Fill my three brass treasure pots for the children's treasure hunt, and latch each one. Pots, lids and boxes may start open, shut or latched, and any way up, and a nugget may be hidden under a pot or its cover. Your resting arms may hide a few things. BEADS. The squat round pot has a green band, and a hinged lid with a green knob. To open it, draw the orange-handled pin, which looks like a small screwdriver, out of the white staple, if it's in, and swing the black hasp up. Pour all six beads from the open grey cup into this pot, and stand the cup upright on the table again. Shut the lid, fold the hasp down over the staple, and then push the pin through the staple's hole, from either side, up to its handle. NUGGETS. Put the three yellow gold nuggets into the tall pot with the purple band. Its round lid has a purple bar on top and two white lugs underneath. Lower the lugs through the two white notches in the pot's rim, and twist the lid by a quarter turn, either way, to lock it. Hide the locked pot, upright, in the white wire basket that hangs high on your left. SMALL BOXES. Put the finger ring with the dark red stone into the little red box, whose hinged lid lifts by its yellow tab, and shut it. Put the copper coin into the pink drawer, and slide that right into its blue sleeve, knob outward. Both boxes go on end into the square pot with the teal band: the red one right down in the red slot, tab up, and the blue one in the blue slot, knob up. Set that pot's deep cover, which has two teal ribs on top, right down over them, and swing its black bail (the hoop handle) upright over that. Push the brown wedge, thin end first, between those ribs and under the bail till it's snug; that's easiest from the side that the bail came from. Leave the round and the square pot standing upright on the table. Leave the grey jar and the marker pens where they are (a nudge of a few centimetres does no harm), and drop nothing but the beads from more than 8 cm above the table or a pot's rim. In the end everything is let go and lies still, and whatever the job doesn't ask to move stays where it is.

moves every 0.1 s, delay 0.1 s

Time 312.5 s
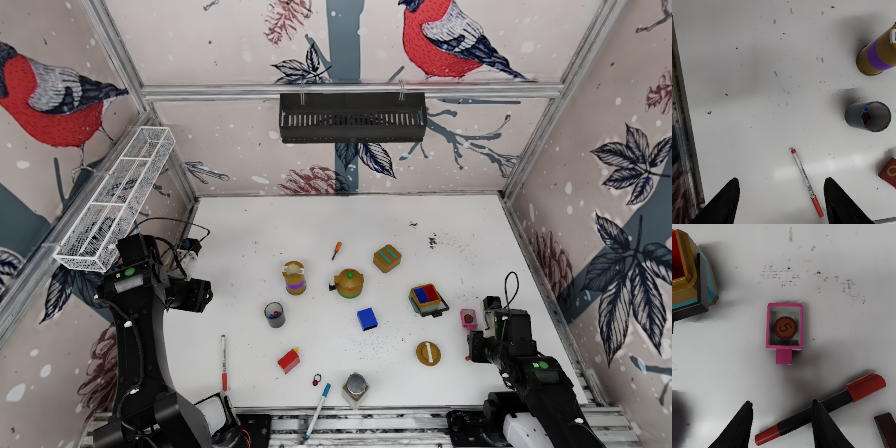C549 R592705332503583556600500495040 L421671344507591541599500485060

R501495505503500500500
R501496504
R500497503
R500498502
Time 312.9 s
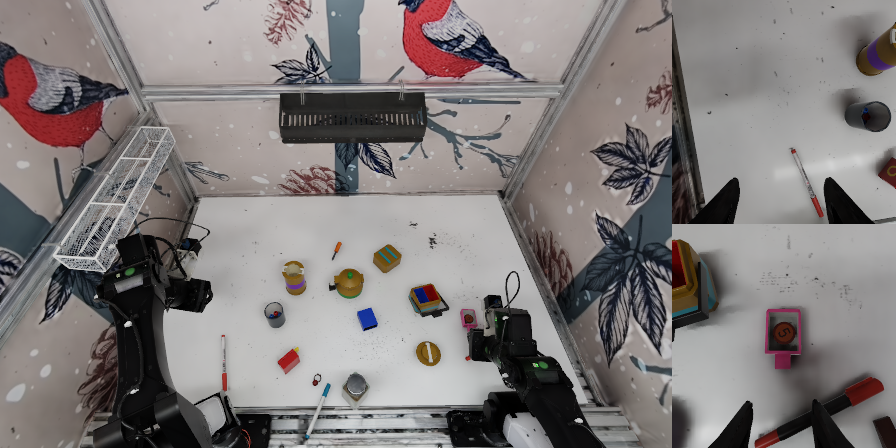C549 R592705333503581558600500495040 L421671344507591541599500485060

hold
hold
hold
hold
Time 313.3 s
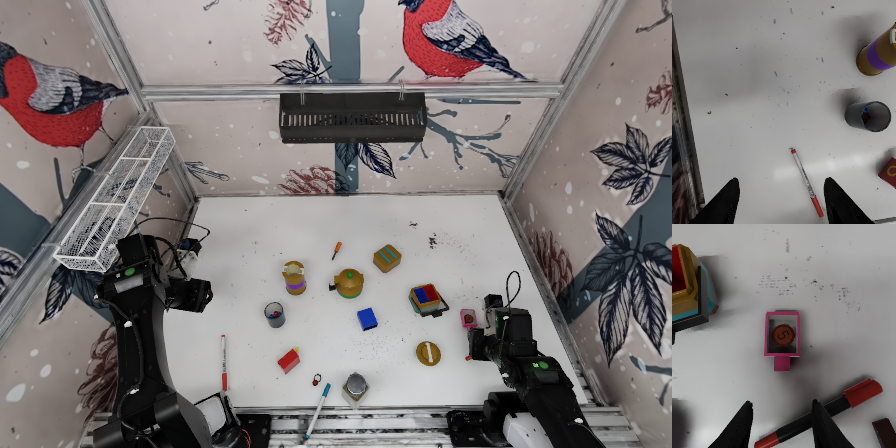C549 R593704334503581559600500494040 L421671344507591541599500485060

hold
R499506518505500500500
R499514535510500500500
R500529530504501500500
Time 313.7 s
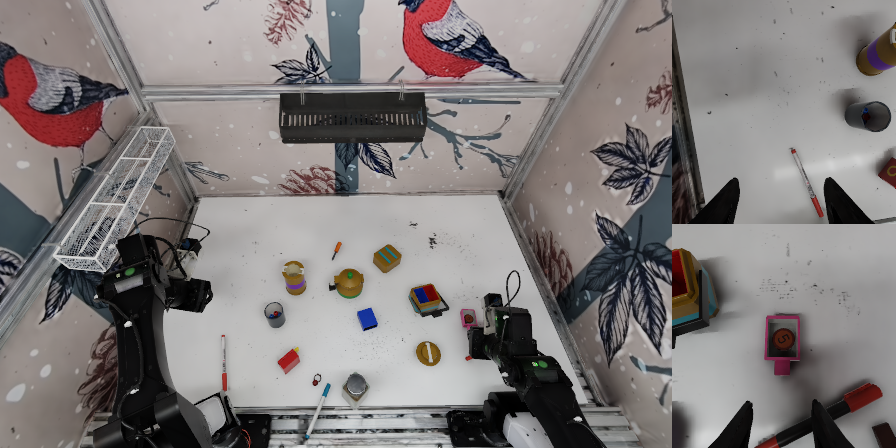C549 R593705336503580560600500495040 L421671344507591541599500485060

R502535519498501500500
R502517514
R501504511504501500500
R500502503
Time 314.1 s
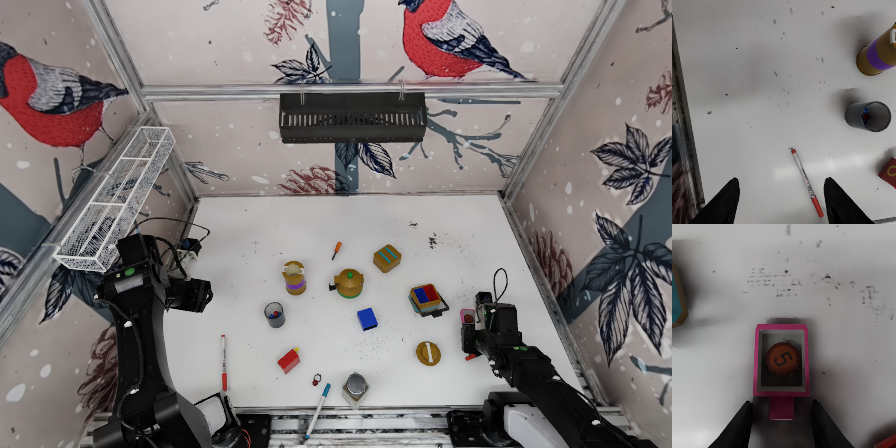C549 R593715341504582557600500494040 L421671344507591541599500485060

R500502499
R500502499
R500502498
R500502498
